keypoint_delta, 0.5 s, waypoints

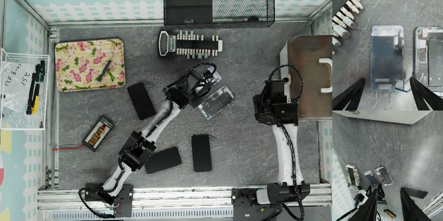R 348 1262 136, -3 98 19, 18 19 -97, 43. L 125 1430 229, 36 89 28, 61 0 -79, 92. Camera 1457, 0 100 9, 100 0 0

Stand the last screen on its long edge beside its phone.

R500500500499499504501501496 L500532500493505484488508491
